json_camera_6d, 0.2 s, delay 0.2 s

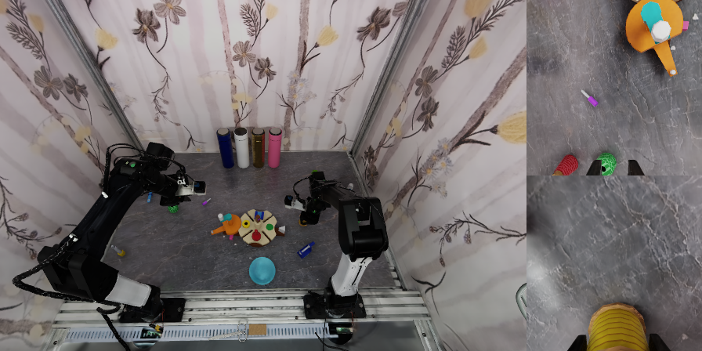R 174 183 947, -23 58 78, 33 -71 62, 39. L -264 74 779, 31 37 88, 0 92 -39, 18. Camera 877, 0 -64 -77
{"right": {"position": [0.174, 0.183, 0.947], "rotation": [-0.913, -0.407, 0.030, 0.335, -0.706, 0.624], "gripper": 0.039}, "left": {"position": [-0.264, 0.074, 0.779], "rotation": [0.950, -0.119, -0.288, -0.001, 0.923, -0.386], "gripper": 0.018}}

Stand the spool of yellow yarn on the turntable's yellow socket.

{"right": {"position": [0.132, 0.126, 0.919], "rotation": [-0.878, -0.479, -0.019, 0.384, -0.726, 0.571], "gripper": 0.000}, "left": {"position": [-0.227, 0.123, 0.767], "rotation": [0.848, -0.294, -0.441, 0.085, 0.896, -0.435], "gripper": 0.017}}
